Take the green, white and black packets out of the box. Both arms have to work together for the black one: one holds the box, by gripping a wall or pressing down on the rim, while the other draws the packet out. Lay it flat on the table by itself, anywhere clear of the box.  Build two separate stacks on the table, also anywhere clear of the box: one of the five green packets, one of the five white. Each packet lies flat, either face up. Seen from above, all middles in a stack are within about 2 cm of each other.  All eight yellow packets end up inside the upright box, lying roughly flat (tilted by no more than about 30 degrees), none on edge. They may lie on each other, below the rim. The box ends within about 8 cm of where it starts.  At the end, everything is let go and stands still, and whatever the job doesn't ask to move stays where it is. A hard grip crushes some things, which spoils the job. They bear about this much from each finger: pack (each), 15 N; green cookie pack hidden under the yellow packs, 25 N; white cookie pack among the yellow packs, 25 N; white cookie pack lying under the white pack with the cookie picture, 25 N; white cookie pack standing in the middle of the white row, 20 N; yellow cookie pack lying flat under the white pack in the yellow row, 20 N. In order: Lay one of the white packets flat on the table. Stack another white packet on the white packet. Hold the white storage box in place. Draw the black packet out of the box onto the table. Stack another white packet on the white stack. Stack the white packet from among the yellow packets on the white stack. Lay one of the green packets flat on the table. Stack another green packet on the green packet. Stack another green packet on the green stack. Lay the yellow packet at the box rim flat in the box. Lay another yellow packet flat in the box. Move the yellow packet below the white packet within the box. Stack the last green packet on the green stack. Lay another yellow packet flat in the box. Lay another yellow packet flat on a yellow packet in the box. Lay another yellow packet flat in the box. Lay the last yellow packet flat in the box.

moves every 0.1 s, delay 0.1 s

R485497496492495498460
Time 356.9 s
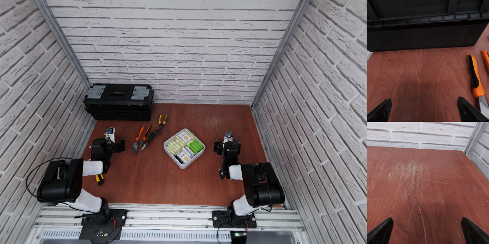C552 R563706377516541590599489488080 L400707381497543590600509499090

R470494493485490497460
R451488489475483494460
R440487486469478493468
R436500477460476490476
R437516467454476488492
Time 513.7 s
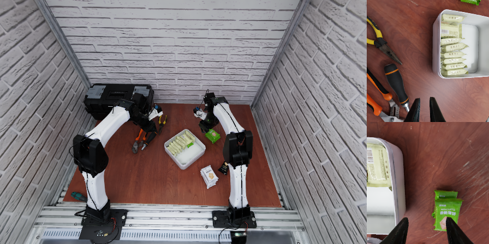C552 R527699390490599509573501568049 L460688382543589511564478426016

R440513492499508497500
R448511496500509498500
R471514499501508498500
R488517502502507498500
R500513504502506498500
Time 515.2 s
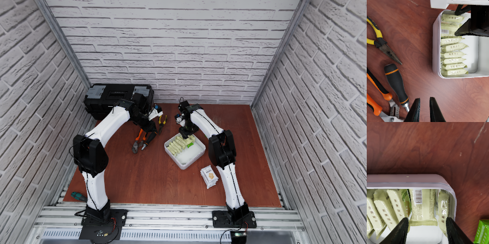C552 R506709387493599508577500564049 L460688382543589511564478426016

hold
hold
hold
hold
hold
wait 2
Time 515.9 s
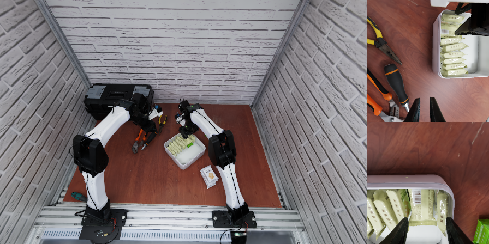C552 R506709387493599509577500564049 L460688382543589511564478426016

hold
R503501503500500500460
R507502507500500500460
R510503511500500500475
R513506512
R510510507498498499500
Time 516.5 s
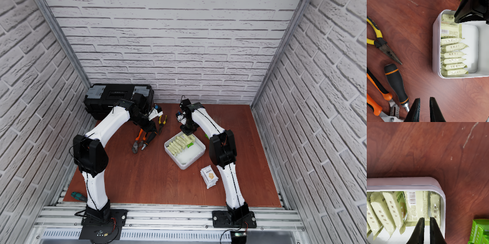C552 R508707391492599512578499562002 L460688382543589511564478426016

R505512500497498498500
R501513496497497499500
R500513496497498499500
R501515496497498499500
R500518496497498499500
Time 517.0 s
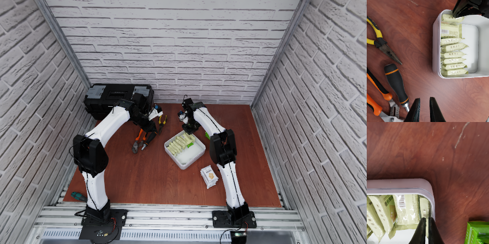C552 R510709392493599511578499562002 L460688382543589511564478426016

R500517496497498499500
R500516496497498499500
R499513496498498499500
R499512496
R500511496
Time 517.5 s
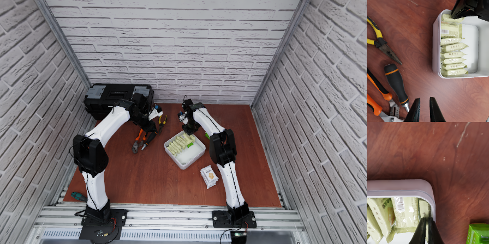C552 R510711392493599510578499562002 L460688382543589511564478426016

R501510496
R501508497
R500506497
R501504498
R501504498
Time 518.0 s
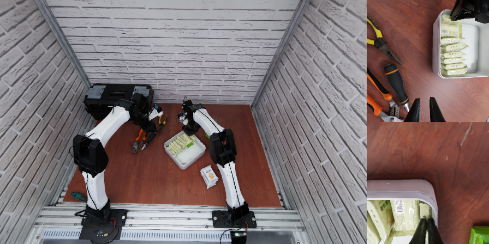C552 R510712392493599510577500563002 L460688382543589511564478426016

R501503498
R502502497
R503501496
R509500489
R514500482
R519500475
R522500471496500499500
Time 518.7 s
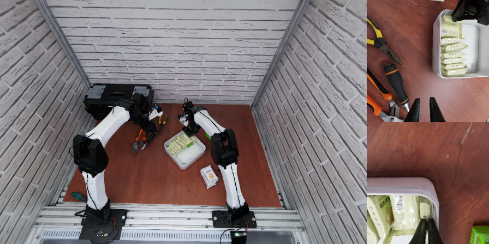C552 R511713389492599512577498564002 L460688382543589511564478426016

R523500472496501499500
R523499472497501499500
R523499472497501499500
R523498471497501499500
R523498472496501499500
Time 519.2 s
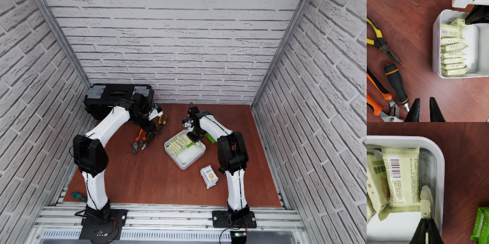C552 R519713380492599512577498564002 L460688382543589511564478426016

R523498472496501500500
R517497479497500500500
R511497485497500500500
R506497491
R504496492
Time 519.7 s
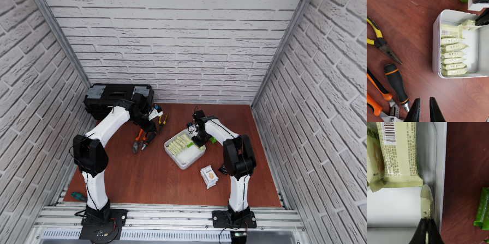C552 R523713375493599511576498565002 L460688382543589511564478426016

R497496487
R490496481
R484496476
R479496474497501500500
R483497479497502500500
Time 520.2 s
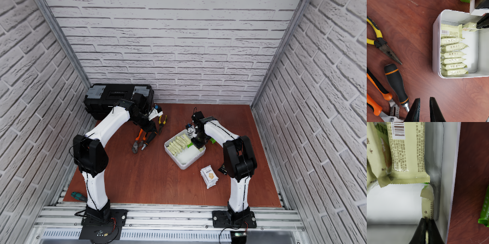C552 R519713369493599510575499566002 L460688382543589511564478426016

R490497487498503500500
R498494495499504501500
R499491501501504501500
R487481501502503502500
R477472500502503502500
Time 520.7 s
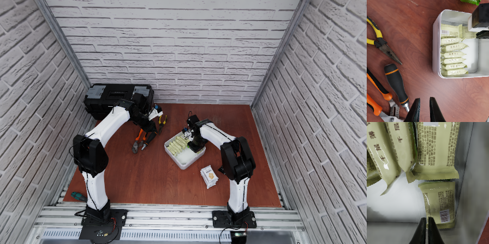C552 R518714366495600506576500565002 L460688382543589511564478426016

R460473499503502502500
R445479497503501502500
R459491496
R480499497499503500500
R497499501500504499500
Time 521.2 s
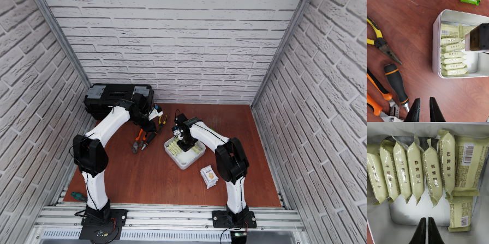C552 R502709363493599508574500567002 L460688382543589511564478426016

R501495505501504500500
R499494505502503501500
R498494505
R498495505
R498495505
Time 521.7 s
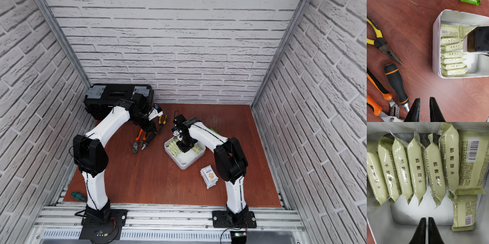C552 R503709364493599508576500564002 L460688382543589511564478426016

R498496504
R499497502
R499499501
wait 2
R489498506
R478497511
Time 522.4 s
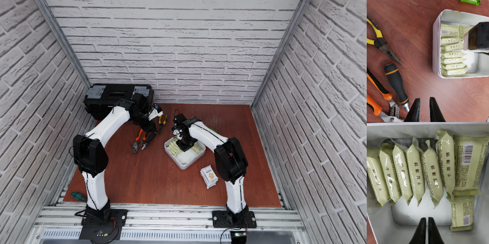C552 R502707365493599509577500564002 L460688382543589511564478426016

R469500515
R467506511
R468511505496499497500
R470512505496500497500
R481511501496500497500
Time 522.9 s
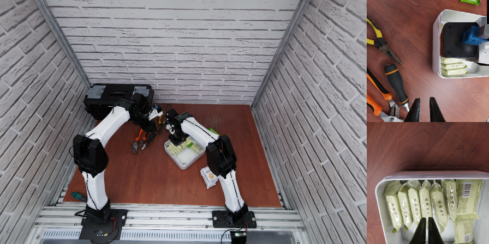C552 R489707374491599512577499564002 L460688382543589511564478426016

R493511495496500497500
R501510491496500497500
R502509492497500497500
R501512493497500498500
R501515493497499498500
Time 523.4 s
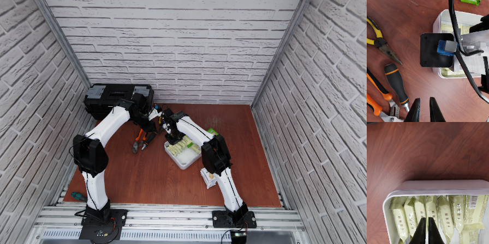C552 R487708375491599511578500563002 L460688382543589511564478426016

R501518493497499498500
R500519494
R499516496
R498513496
R498510496
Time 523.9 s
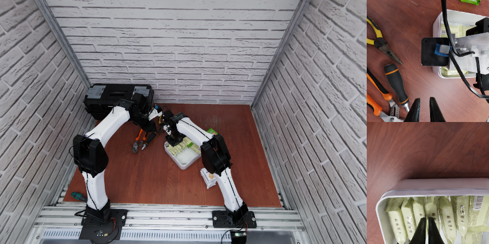C552 R488710374492599510578500563002 L460688382543589511564478426016

R499510496
R499510495
R499510495
R499509495
R498507497
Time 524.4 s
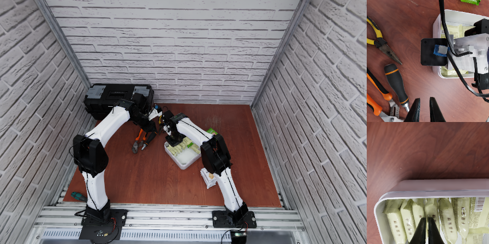C552 R488712373493599510578500563002 L460688382543589511564478426016

R498505498
R499503499
R500502499
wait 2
R501502498
R502502497
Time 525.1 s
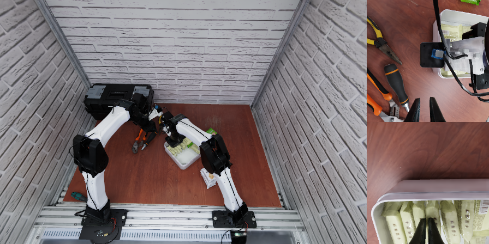C552 R488713373493599509577499563002 L460688382543589511564478426016

R508501491
R514500484
R520499477
R525499472497500498500
R526499471497500498500
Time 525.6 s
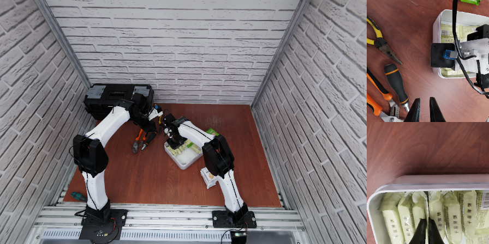C552 R491713369491599512577499563002 L460688382543589511564478426016

R526498471497500498500
R527498471496500498500
R527498472496500497500
R527497473497500498500
R528497472497500498500
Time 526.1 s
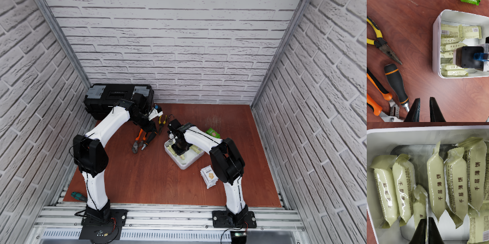C552 R498714360492599512577499563002 L460688382543589511564478426016

R523497478497500498500
R516496486497500498500
R510496493497500498500
R509496494
R511491494
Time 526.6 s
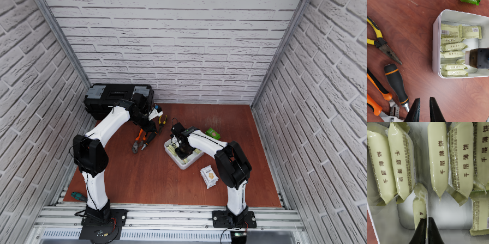C552 R501714357492599511577499563002 L460688382543589511564478426016

R514486494
R525487500
R536488505
R529493506
R517498502
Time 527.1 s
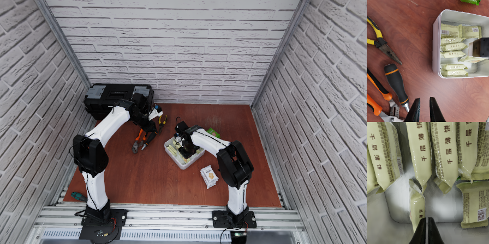C552 R510714358496600508579499561002 L460688382543589511564478426016

R502500500502497503500
R496501500503497504500
R487497498504498504500
R480492494504499504500
R476489488503499503500
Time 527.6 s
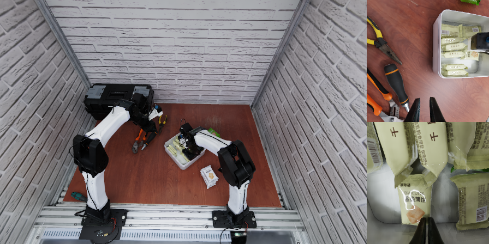C552 R510718355496600506577499564002 L460688382543589511564478426016

R475488487504501503500
R477488488504502503500
R479487488504503503500
R485485495504503504500
R492485500504504504500
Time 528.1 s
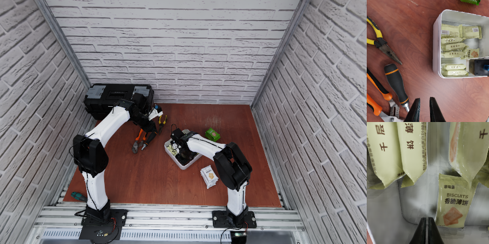C552 R501718348496600505575500566002 L460688382543589511564478426016

R497471505504504503500
R498458506504503503500
R502456527504502503500
R506460548505502504500
R510475554504502503500
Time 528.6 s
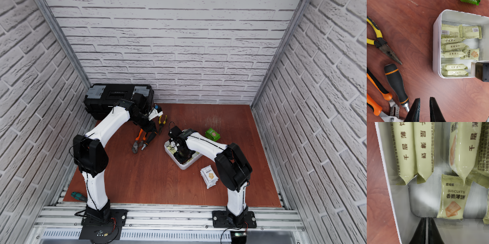C552 R500709354493599509577500564002 L460688382543589511564478426016

R514494549
R509503524498498498500
R503499509499497499500
R499492502500497501500
R497489503502498502500
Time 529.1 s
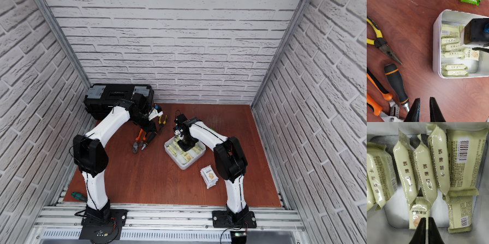C552 R505710365495600508578499562002 L460688382543589511564478426016

R497489504502499502500
R497489505502499502500
R497490504
R498492503
R499496500
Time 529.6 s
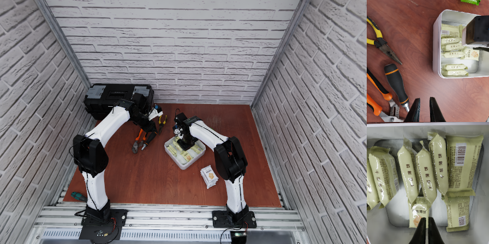C552 R504708366494599509577499564002 L460688382543589511564478426016

R500497500
R500497500
R500497501
R500497501
R499498501
R500498501
hold
R500498501
R499498500
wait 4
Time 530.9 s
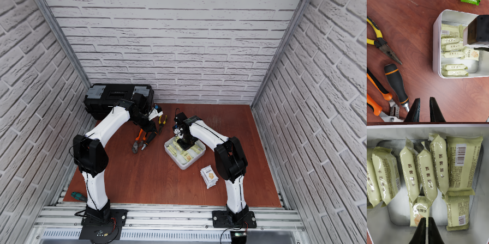C552 R504707366494599509577499564002 L460688382543589511564478426016

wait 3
R509500499
R517500497
R524504494
R529509493
R520511496
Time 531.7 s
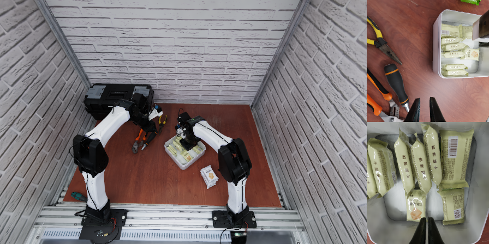C552 R510706365494599510578499563002 L460688382543589511564478426016

R509510498
R501507500
R500507499
R501507497
R501507497
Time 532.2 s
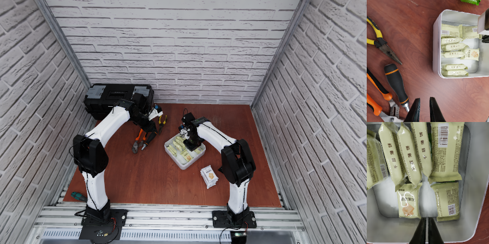C552 R512707365493599510577499563002 L460688382543589511564478426016

R501507497
R500505498
R500503499
R500502500
hold
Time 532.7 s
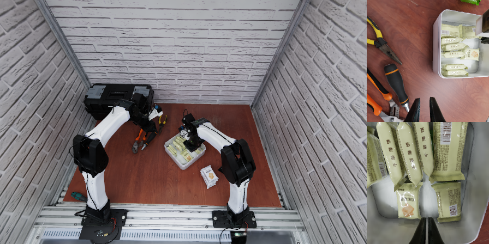C552 R512708364493599509577499564002 L460688382543589511564478426016

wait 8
R500504500
R500506500
R500524499
R501541499
R501540499
R499527503
R496511507503499502500
R496505507503499502500
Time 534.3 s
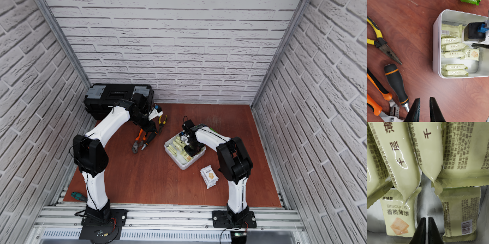C552 R513719363494600508577499564002 L460688382543589511564478426016

R498505503
R499504501
R495505495
R490504489
R488504485
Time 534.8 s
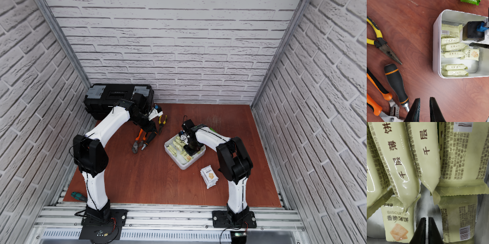C552 R512720363493599509576499565002 L460688382543589511564478426016

R484501483
R484499485
R484496486502503501500
R485495487502503501500
R485493487503503501500
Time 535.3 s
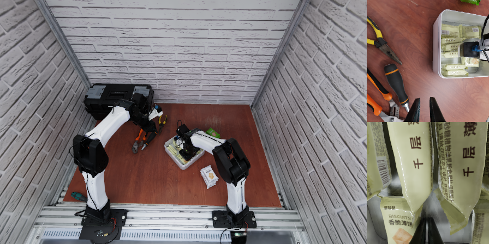C552 R506723356494600506575500566002 L460688382543589511564478426016

R490491493503503501500
R495491497503503501500
R499478501503503501500
R500466502503503501500
R500452511503503501500
